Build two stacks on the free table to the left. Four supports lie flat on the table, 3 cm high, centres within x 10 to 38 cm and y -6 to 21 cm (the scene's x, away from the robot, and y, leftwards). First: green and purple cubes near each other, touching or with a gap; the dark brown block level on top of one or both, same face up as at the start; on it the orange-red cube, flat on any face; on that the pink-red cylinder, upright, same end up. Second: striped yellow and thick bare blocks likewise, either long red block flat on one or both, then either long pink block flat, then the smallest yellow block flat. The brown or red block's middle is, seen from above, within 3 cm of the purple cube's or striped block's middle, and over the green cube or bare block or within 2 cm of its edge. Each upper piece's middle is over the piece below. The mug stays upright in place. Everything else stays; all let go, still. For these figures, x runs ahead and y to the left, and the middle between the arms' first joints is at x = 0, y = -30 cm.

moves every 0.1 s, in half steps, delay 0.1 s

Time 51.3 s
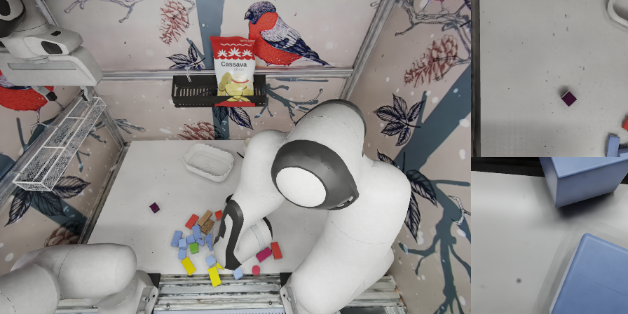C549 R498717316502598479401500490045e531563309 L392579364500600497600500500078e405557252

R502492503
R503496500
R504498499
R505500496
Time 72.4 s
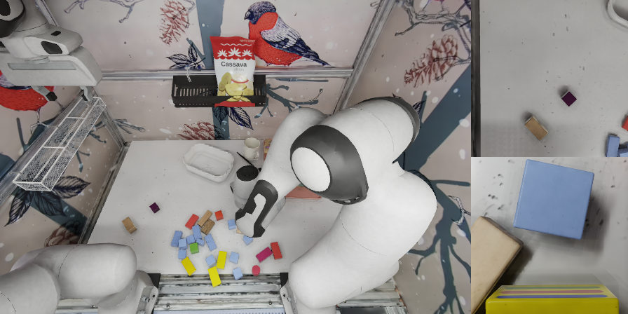C549 R505710348501600498458502591076e542561310 L392579364500600497600500500078e405557252

R487510500504496505500
R489500498504496505500
R490496500505496504500
R492494499505496504500
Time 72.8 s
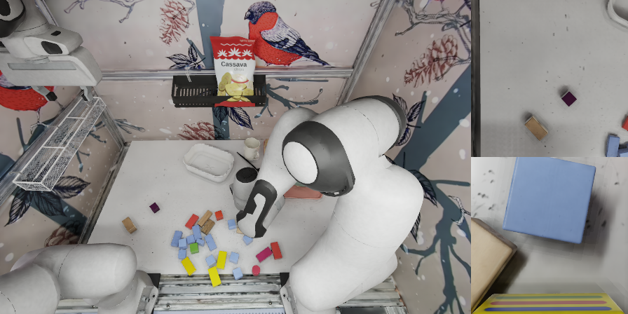C549 R505712348501600498458502591076e540562313 L392579364500600497600500500078e405557252

R492494499505498504500
R493496498
R498496497
R500504497
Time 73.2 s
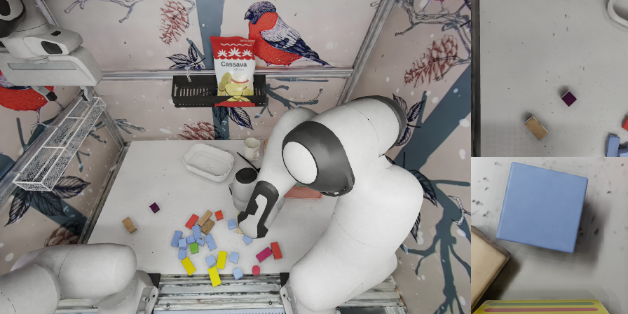C549 R504711348500600500457500590076e540562313 L392579364500600497600500500078e405557252

R502512496
R502512496
R502518496
R501520494
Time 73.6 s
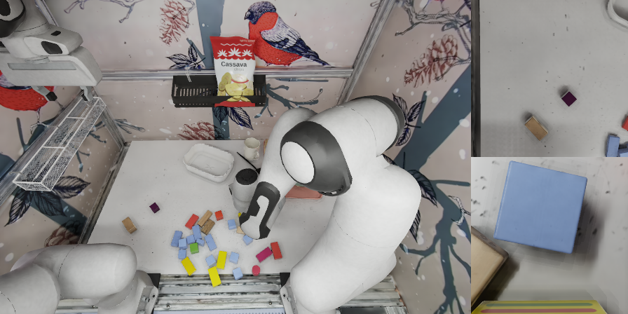C549 R504712348500600501457499590076e539563314 L392579364500600497600500500078e405557252

R500520497
R499520498
R498518501
R497516502
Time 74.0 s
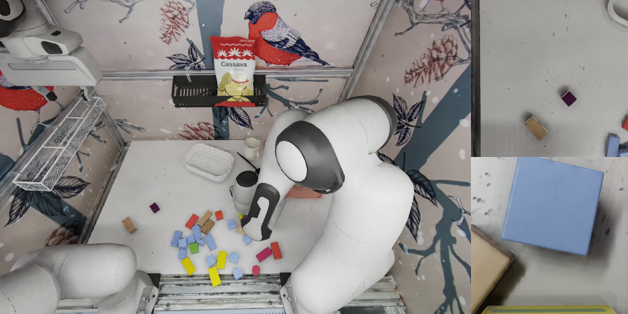C549 R504714347499600500457499590076e538564315 L392579364500600497600500500078e405557252

R496512505
R496510505
R496508505
R496506505
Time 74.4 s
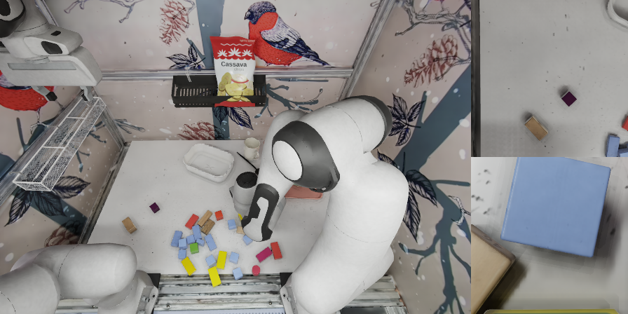C549 R504715347499600500457499590076e537565316 L392579364500600497600500500078e405557252

R496506505
R498506504
R498504501
hold
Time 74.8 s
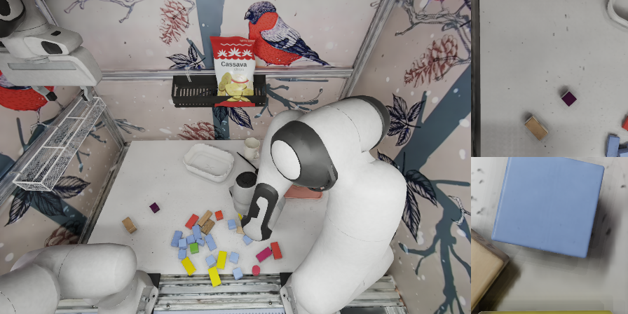C549 R504716347500600500457500590076e537565317 L392579364500600497600500500078e405557252

hold
hold
hold
R500498500500500500494
R500498500500500500494
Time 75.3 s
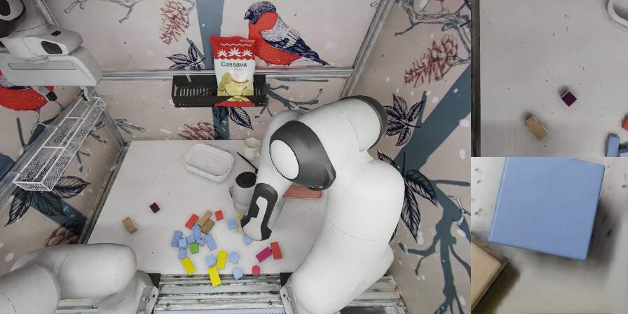C549 R504716347500600500457500590071e536565317 L392579364500600497600500500078e405557252

R500498500500500500487
R500498500500500500487
R500498500500500500487
R500498500500500500487
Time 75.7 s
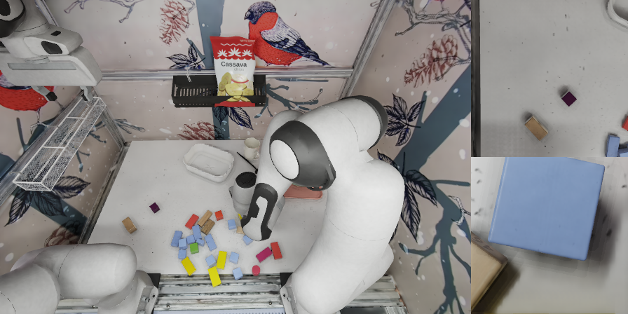C549 R504716347500600500457500590057e536565317 L392579364500600497600500500078e405557252

R500498500500500500494
R500498500500500500494
R500486500500500500494
R500474500500500500504
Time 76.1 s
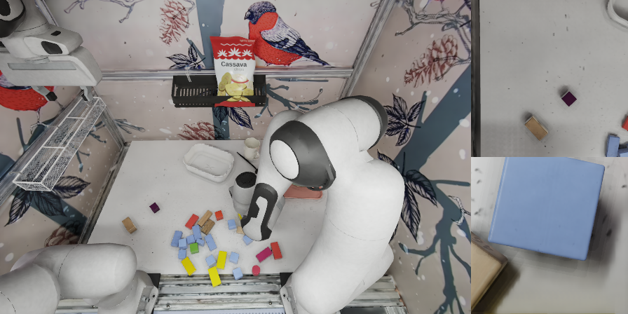C549 R504716347499600500457500590057e537565317 L392579364500600497600500500078e405557252

R503454500
R507434502
R502412503
R497396500
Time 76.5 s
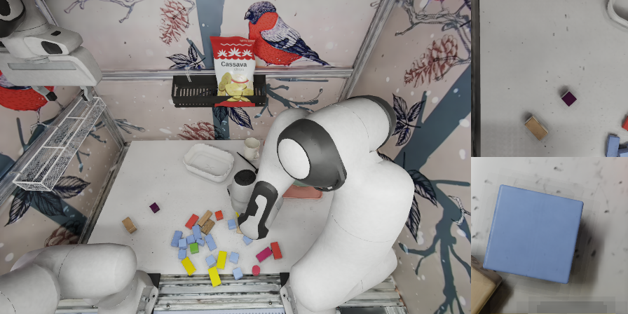C549 R500709348497600499459500591057e540562311 L392579364500600497600500500078e405557252

R500414493502496496500
R504438489504496495500
R510464487502496496500
R510482487
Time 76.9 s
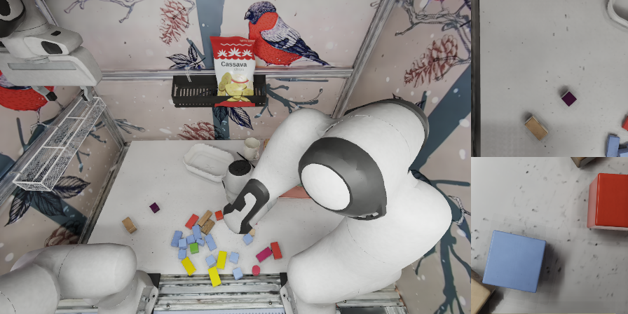C549 R497700349498600501457498590057e543558302 L392579364500600497600500500078e405557252

R507490490
R504492492
R505492494
R505492494
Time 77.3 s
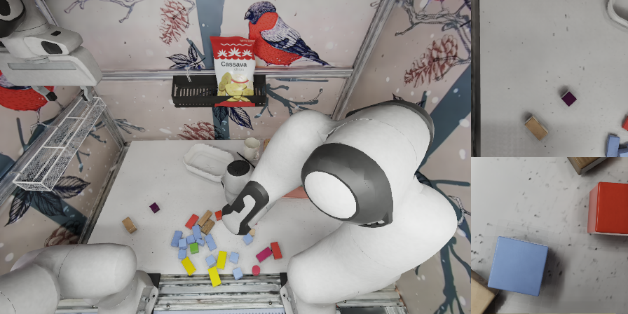C549 R496700348498600501457498590057e543557300 L392579364500600497600500500078e405557252

R508492494
R508492494
R509492496
R509492496
R508490497
R506492498
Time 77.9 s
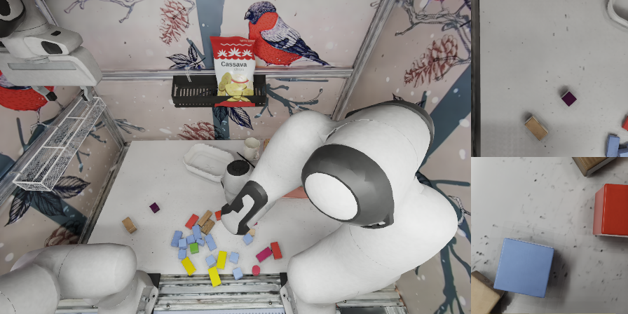C549 R496699347499600500457500590057e543557299 L392579364500600497600500500078e405557252

R504494499
R504496499
R504500499
R503502498
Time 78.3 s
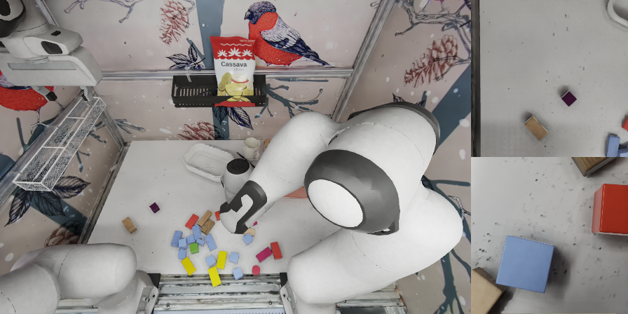C549 R496698348499600500457500590057e543557297 L392579364500600497600500500078e405557252

R503504498
R503504498
hold
hold
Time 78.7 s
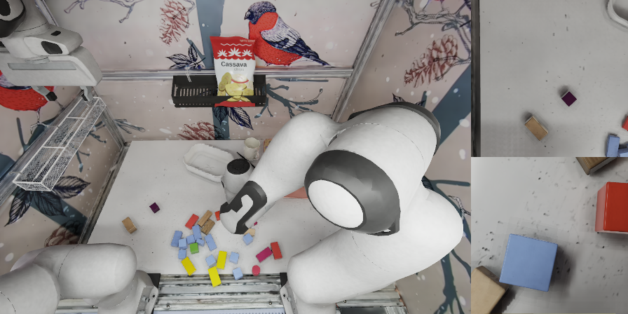C549 R497699347499600500457500590057e543557297 L392579364500600497600500500078e405557252

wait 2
R471502502500498500500
R444502502500496500500
R414502502500494500500
R393506501500494500500
R382512499497494500500
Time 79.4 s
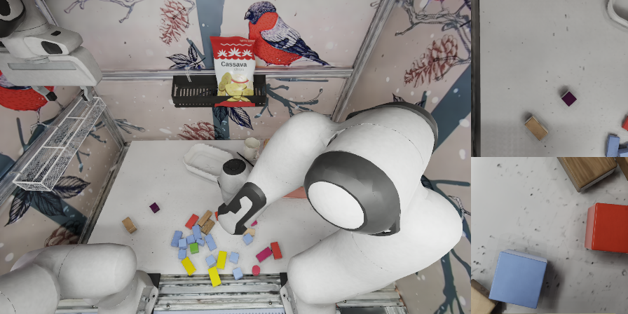C549 R490697347499600502454497589057e542557298 L392579364500600497600500500078e405557252

R403516498496496498500
R406520501493496498500
R404520505495494496500
R395520507495494496500
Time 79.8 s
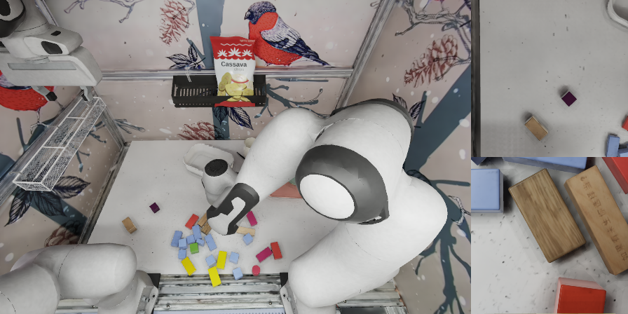C549 R475697346498600502450498586057e539559304 L392579364500600497600500500078e405557252

R410520507496496498500
R408522507498496497500
R408524507498496497500
R399524509499496496500
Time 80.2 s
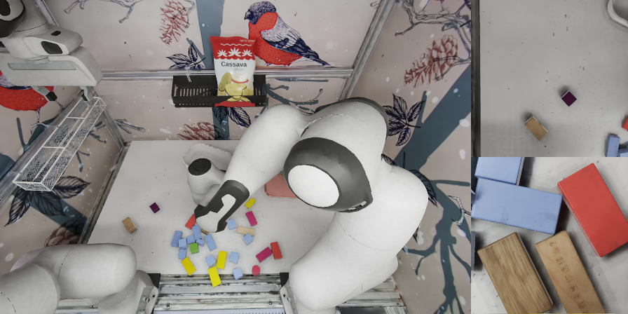C549 R465696346498600501447498585057e535562308 L392579364500600497600500500078e405557252

R413522508499496496500
R409524509499496496500
R407524510499496496500
R398524512499496496500
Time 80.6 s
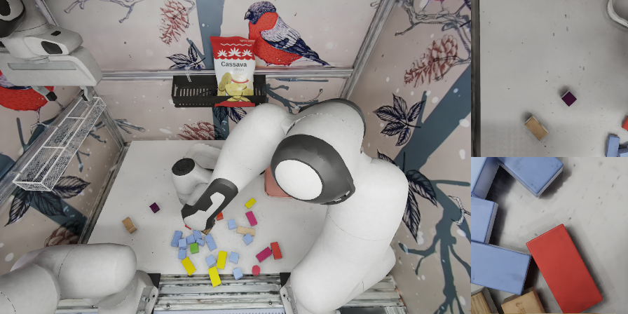C549 R452696346497600500444498583057e530565313 L392579364500600497600500500078e405557252

R414526512499496496500
R411528512501496494500
R407528513501496494500
R398528512501496494500
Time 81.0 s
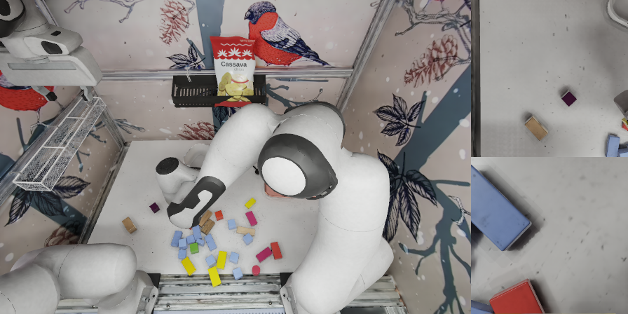C549 R440696346497600499441499580057e525569316 L392579364500600497600500500078e405557252

R413526511502498496500
R410528513504498495500
R408530514504496495500
R398530514504496495500
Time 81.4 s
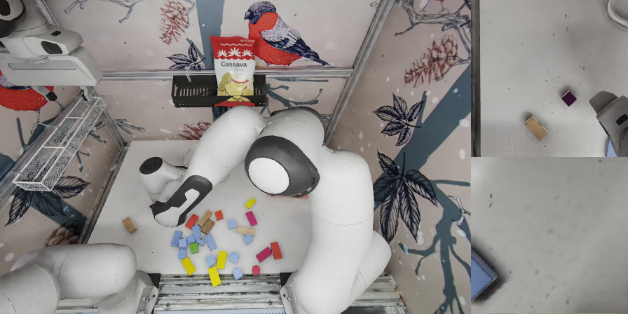C549 R427696345497600498437500578057e519575320 L392579364500600497600500500078e405557252

R412530513504498495500
R409532516504498495500
R406532515505496494500
R398532517505496494500
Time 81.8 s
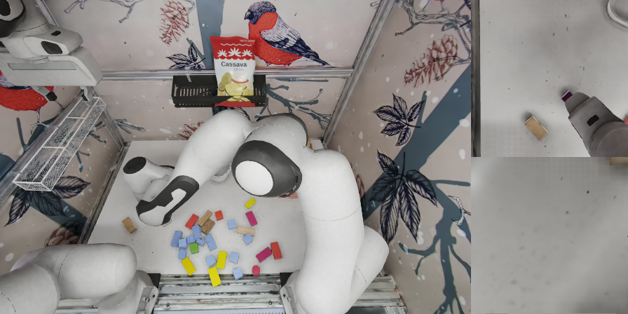C549 R416696345497600497435500576057e513580322 L392579364500600497600500500078e405557252

R412532516506498495500
R409534516506496495500
R408538517506496495500
R399540519506494495500
